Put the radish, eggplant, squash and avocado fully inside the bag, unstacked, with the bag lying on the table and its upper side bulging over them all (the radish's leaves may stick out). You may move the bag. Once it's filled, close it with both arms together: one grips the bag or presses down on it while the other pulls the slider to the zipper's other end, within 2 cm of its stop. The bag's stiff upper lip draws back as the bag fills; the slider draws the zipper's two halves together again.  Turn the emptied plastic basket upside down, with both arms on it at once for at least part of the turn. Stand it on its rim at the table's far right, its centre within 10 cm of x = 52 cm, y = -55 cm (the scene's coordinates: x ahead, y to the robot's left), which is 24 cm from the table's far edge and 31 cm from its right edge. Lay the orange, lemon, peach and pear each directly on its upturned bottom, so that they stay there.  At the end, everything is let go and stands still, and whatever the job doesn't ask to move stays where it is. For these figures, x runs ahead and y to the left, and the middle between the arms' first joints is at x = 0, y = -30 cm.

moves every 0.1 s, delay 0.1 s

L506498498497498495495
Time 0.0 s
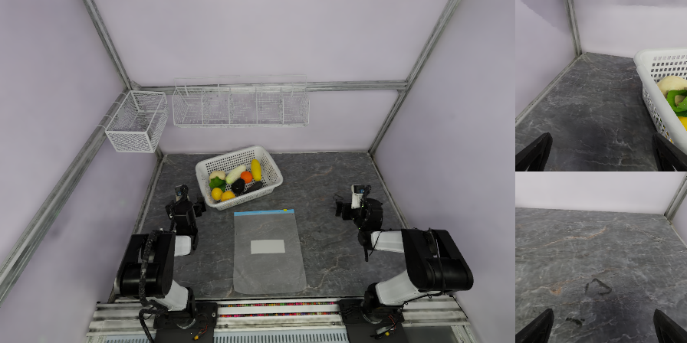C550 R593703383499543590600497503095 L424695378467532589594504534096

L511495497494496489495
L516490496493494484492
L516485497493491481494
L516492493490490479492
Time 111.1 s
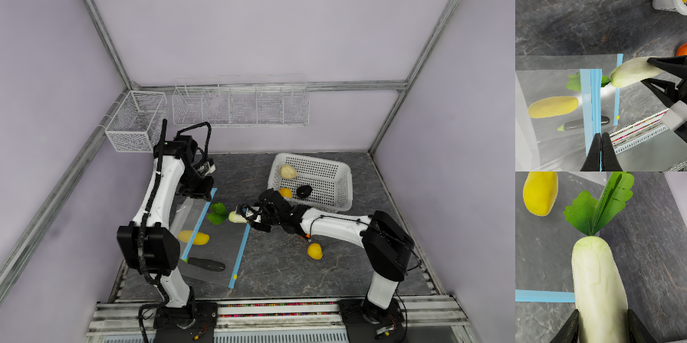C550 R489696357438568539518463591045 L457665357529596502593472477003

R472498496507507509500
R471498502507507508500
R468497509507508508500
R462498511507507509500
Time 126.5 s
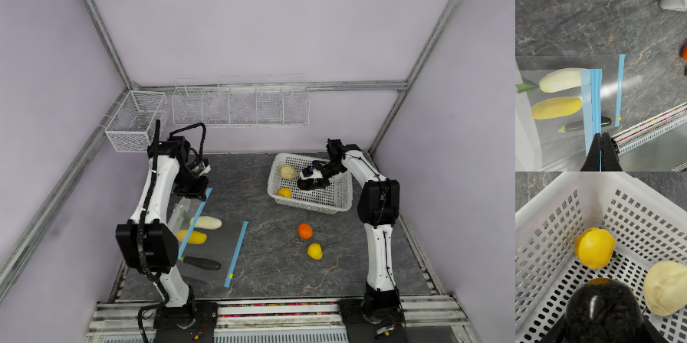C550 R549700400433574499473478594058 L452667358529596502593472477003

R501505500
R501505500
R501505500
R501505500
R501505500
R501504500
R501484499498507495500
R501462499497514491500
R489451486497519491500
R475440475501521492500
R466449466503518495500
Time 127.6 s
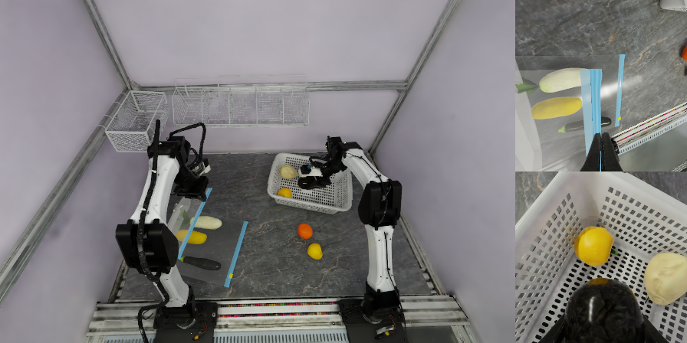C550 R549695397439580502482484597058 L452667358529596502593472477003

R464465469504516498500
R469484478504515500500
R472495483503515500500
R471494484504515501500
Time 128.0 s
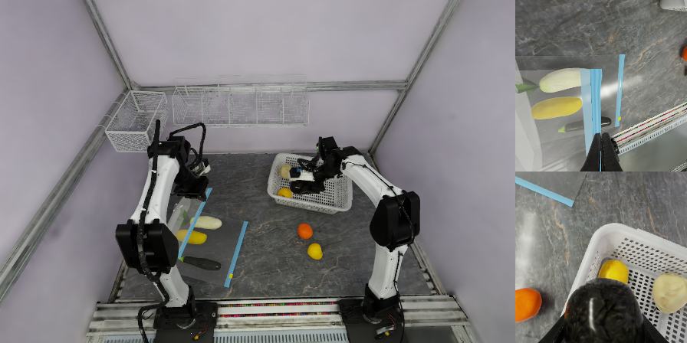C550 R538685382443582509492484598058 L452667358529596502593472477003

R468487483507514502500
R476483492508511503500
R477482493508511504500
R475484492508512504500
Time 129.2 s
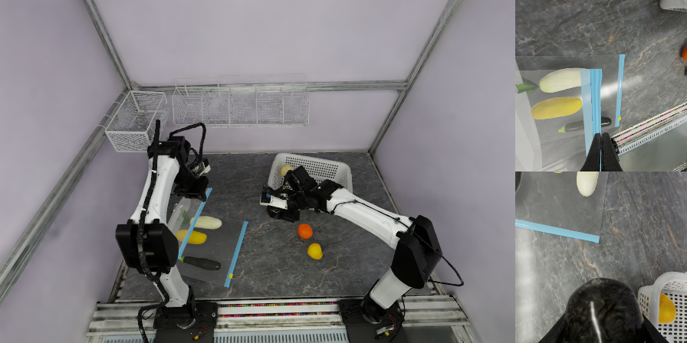C550 R514684356449583522511480597058 L452667358529596502593472477003

R469486485508514507500
R473484489507510507500
R473486492507512510500
R472490493507514512500
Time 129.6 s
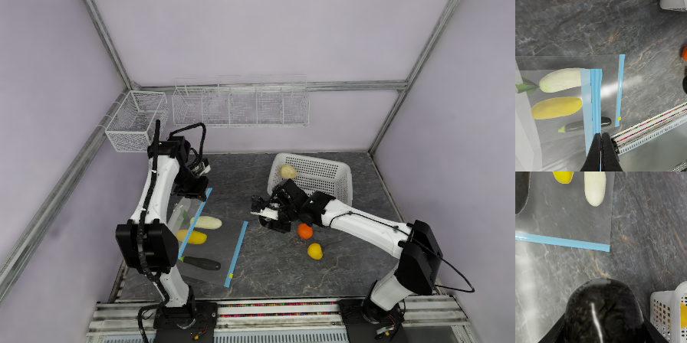C550 R507685348450583527516478596058 L452667358529596502593472477003

R467494487507516513500
R470490490506512513500
R470492495506513516500
R470498498506515518500
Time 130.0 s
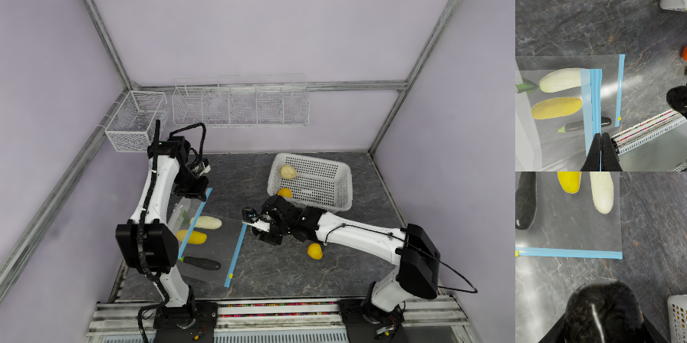C550 R500688340450581532524478594058 L452667358529596502593472477003

R467505494506516520500
R459508491505515521500
R455509496505515523500
R455511501504516523500
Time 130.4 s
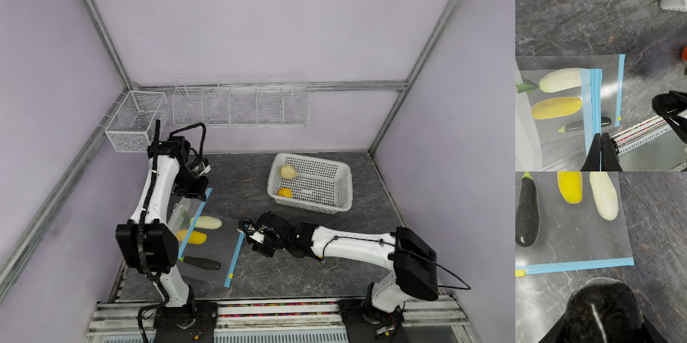C550 R494695334446575538536479591058 L452667358529596502593472477003

R454511506504514520500
R451507510504512518500
R451501513505510517500
R446494517505508516500
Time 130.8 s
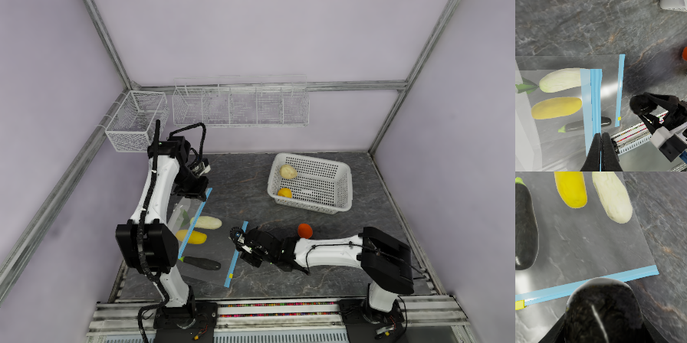C550 R485707332446572543545482587058 L452667358529596502593472477003

R442488520506506516500
R445486519506505515500
R448489517505504513500
R452491515504503510500
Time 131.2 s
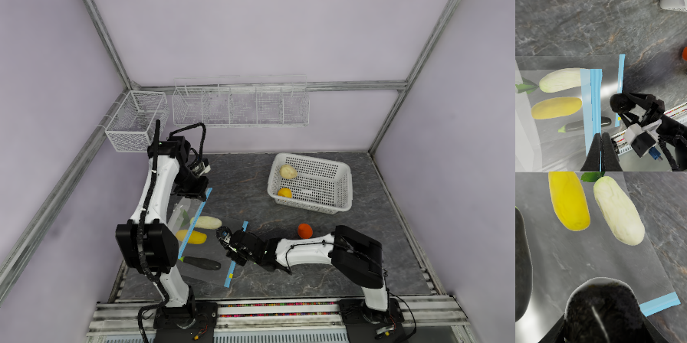C550 R472711335443569545549484586058 L452667358529596502593472477003

R457489513504503510500
R464492511504503509500
R471495508503503507500
R472497508503503506500
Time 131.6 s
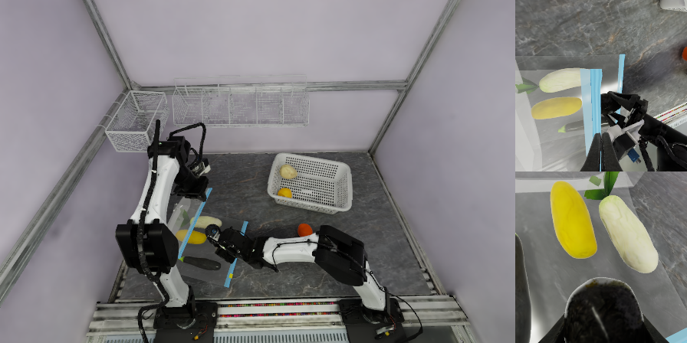C550 R462713338441566546550484585058 L452667358529596502593472477003

R475495507503503506500
R481496506503503506500
R485496505503503507500
R486497505503503507500
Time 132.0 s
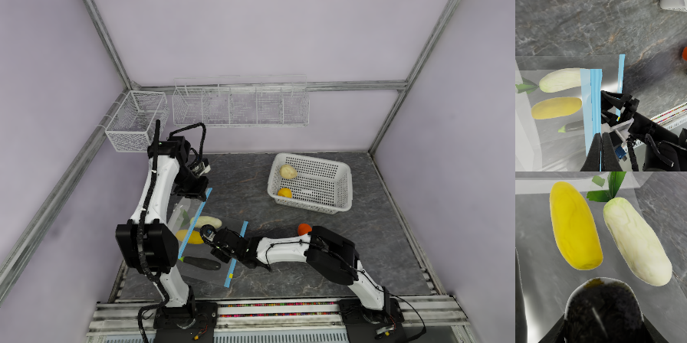C550 R458715339442567546550484585058 L452667358529596502593472477003

R485497505503503507500
R484497505503503508500
R483495505503503508500
R485495505503503508500
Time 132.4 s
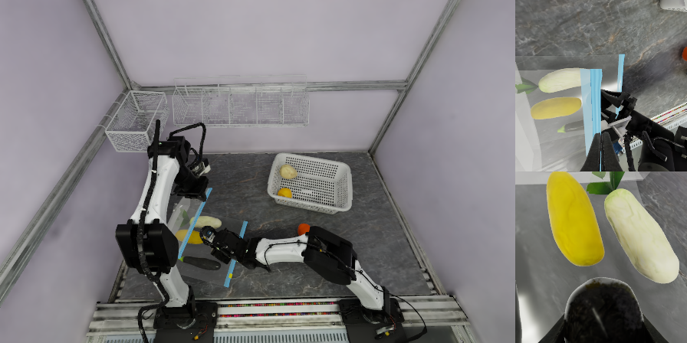C550 R458718339442567546550484585058 L452667358529596502593472477003

R486495504503503507500
R487495504503502507500
R488495504503502507500
R488495504502502507500
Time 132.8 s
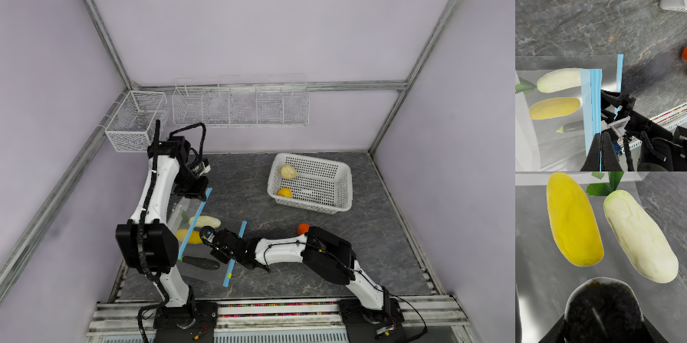C550 R457718339442566547550484585058 L452667358529596502593472477003

R488495504502502506500
R490495503502502505500
R492495502502502504500
R496495502501501503500
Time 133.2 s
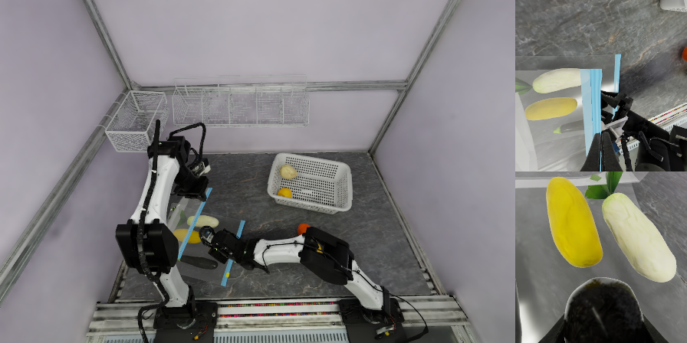C550 R455717340440563549552485584058 L452667358529596502593472477003

R497496501
R498496501
R498496501
R498496501
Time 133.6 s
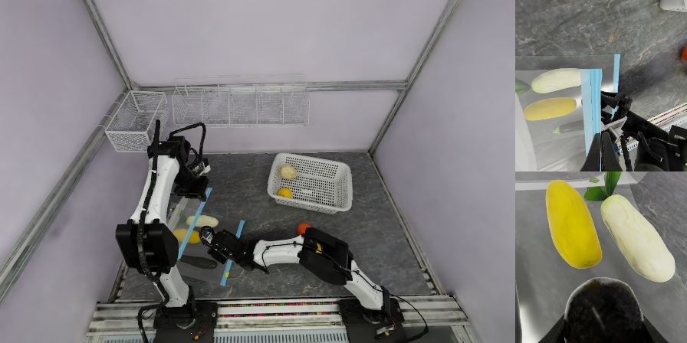C550 R454717340440563549553485584058 L452667358529596502593472477003

R499497501
R499497500
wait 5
R500499500500500500515
R500498500500500500515
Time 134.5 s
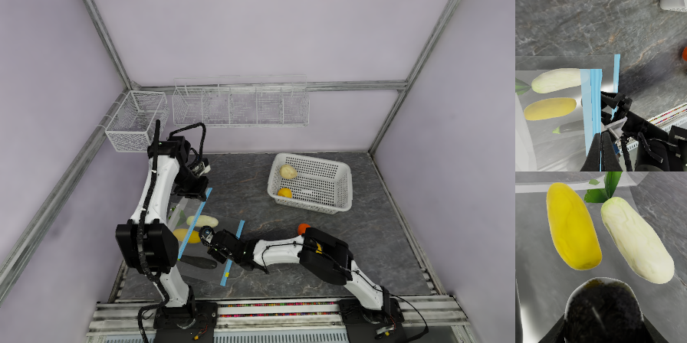C550 R454717340439562549553485584060 L452667358529596502593472477003

R500498500500500500509
hold
hold
hold
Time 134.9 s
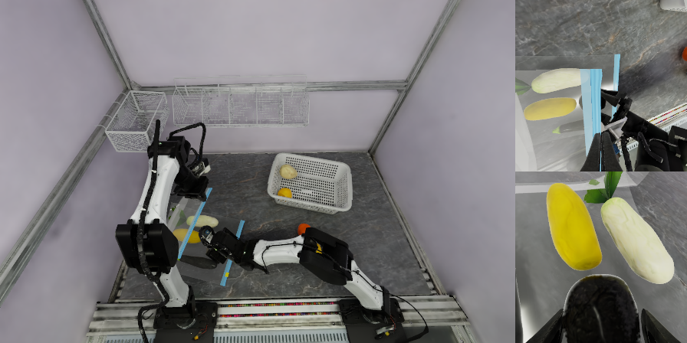C550 R454717340439562549553485584072 L452667358529596502593472477003

R513494497
R527489493
R540484490
R531479493
R526470495502500504500 L510511498501500503500
R528470495502500504500 L521521496501500505500
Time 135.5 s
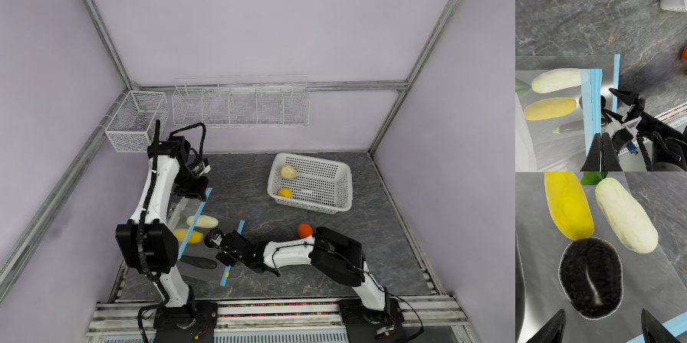C550 R464715337441564549552485584072 L452667358529596502593472477003

R540475492 L528529493502499508500
R531480494 L521518497504498507500
R525484487499496501495 L516519500506496508500
R524492479497493500495 L514523502506495510500
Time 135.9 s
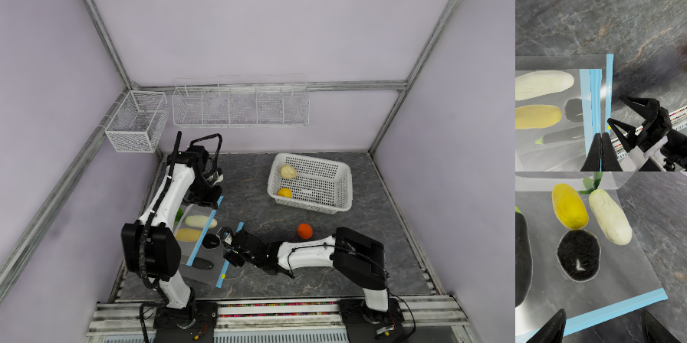C550 R472707335439562549553485584071 L461676355525597499593476474003

R529498470495490498493 L518531500506496511500
R522498476496492499500 L514522502506496509500
R513501472496489500492 L510523505507495510500
R507509465494487499492 L508526507508495510500
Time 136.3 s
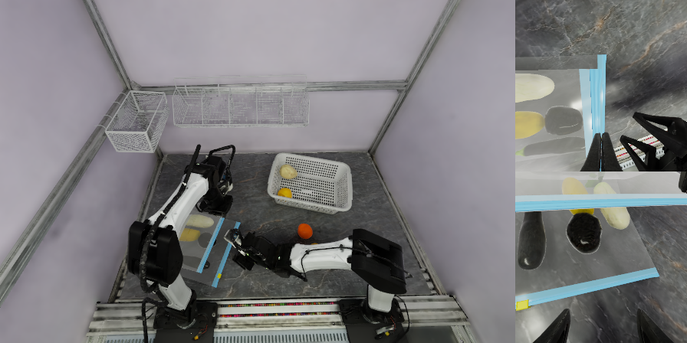C550 R478704330436563544549489587062 L468686352517599499595483473003

R507516457493484498492 L511533505509496512500
R505512465494486498493 L508525505508497510500
R504509463494485500492 L507525507508496510500
R504508460493484501492 L506529509508496510500
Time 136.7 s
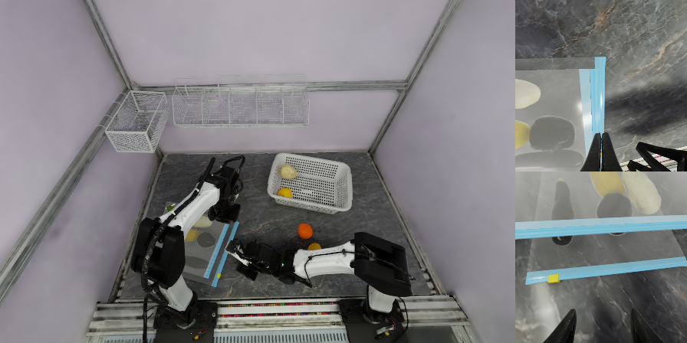C550 R479709319432567531537495593049 L472696351507600503596494474003

R505510457493483500492 L507533508507497511500
R504507467495487500492 L506532507506498510500
R504502481497491501494 L503525508506497509500
R505500491499495501500 L500515508506497507500
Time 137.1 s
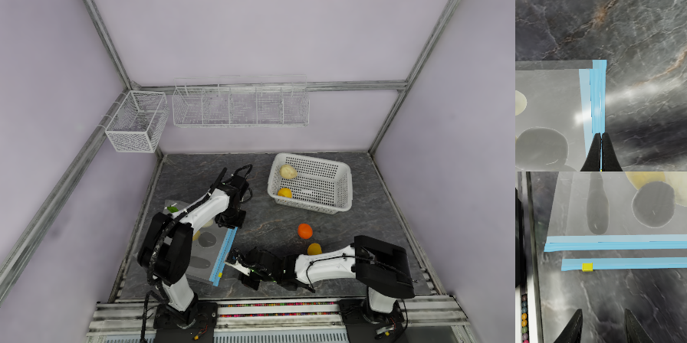C550 R479711310429568519527501596038 L475706351497600506597504474003

R506500494500496500500 L499509507505498504500
R507501495 L498507506504498503523
R507501495 L498506506503499502523
R506500496 L498504506503499502513
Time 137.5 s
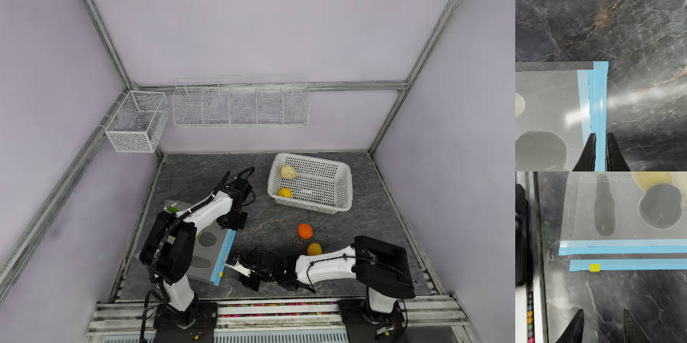C550 R480711309429568518525501597038 L475707351495600508597506475018

R503499498 L498503505503499502500
L498502503502499502500
L498501502
hold
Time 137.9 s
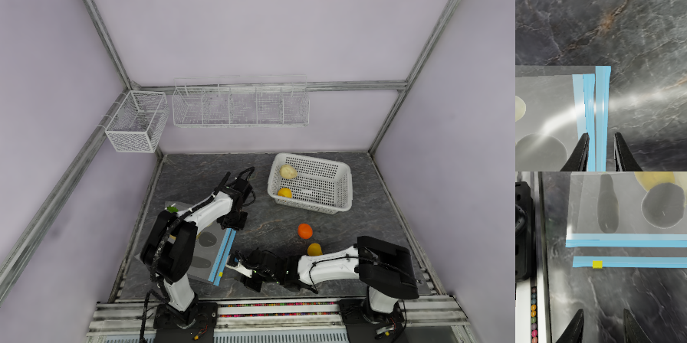C550 R481711308428568516523501597038 L475708353494599510597508476025

hold
L492488501
L483476502
L476465502
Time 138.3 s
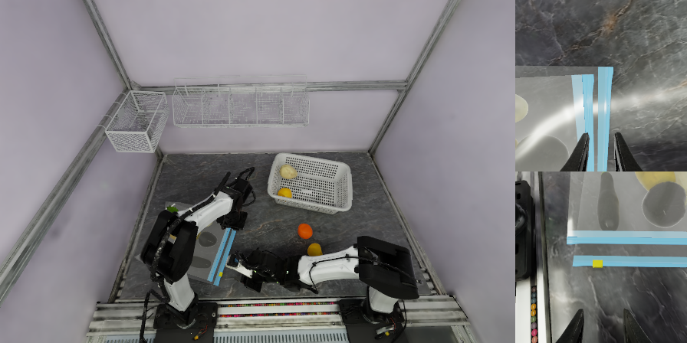C550 R481711308428568516523501597038 L474708353493599509597509477025

L467465500498501499495
L461471494496502498495
L459481488493503498495
L460489484490504497492
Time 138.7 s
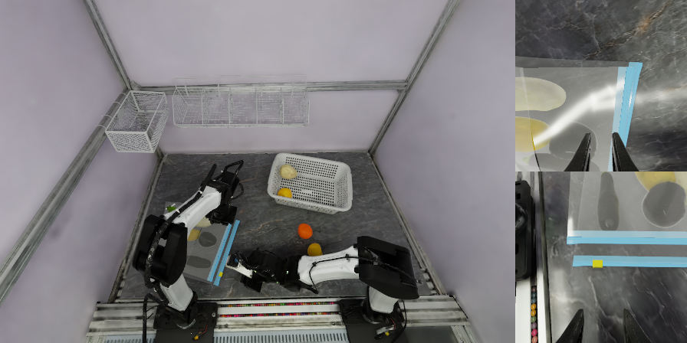C550 R481711308428568516523501597038 L463702354492599507598509480020

L461493481490505497492
L462495480490505496494
L462495479490505496494
L462496478489505496495
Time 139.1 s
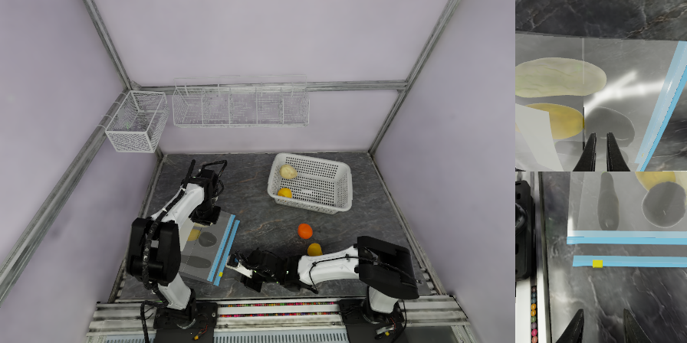C550 R481711308428568516523501597038 L448701351492600499598507481009

L463497479489505496500
L477497483492505496500
L486506486493505496496
L492513489494505496500
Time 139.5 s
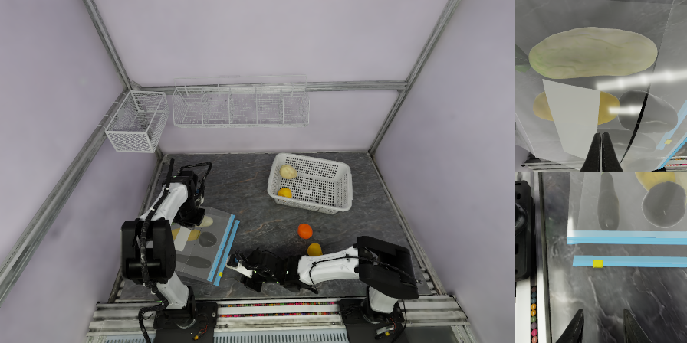C550 R481711308428568516523501597038 L436701347493599491598505481002

L493518490494504496500
L493518493496503497500
L496511496498502497500
L499509498499502497506
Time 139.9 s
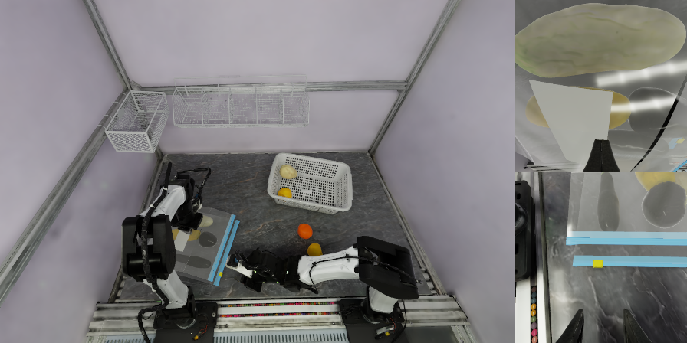C550 R481711308428568516523501597038 L433706344494599486597503478000

L500509499499501497500
L501511498499501497500
L501512498499501497500
L501513497499501497500
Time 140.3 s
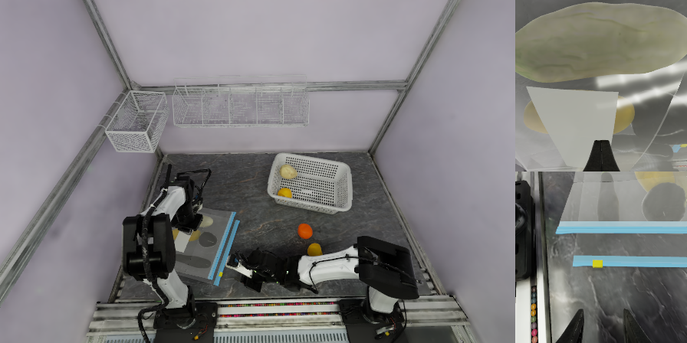C550 R481711308428568516523501597038 L433708344494599487597503477000

L501515496498501497500
L501515496498501497500
L501514496498500497500
L501514496498500497500
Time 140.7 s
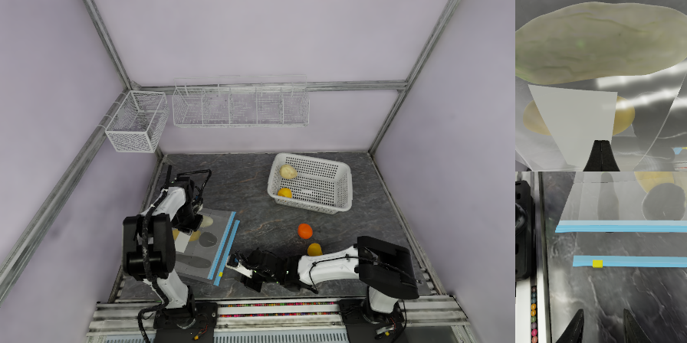C550 R481711308428568516523501597038 L433708344494599487597503476000

L501514496498500497500
L501514496498500497500
L501514496498500497500
L501514496498500497500
L501514496498500497500
L501514496498500497500
L501514496497500497500
L501514496497500497500
L501514496497500497500
L501514496497500497500
L501514496497500497500
R486507501 L501514496497500497500
R475513502 L501514496497500497500
R466517503 L501514496497500497500
R471513501 L501514496497500497500
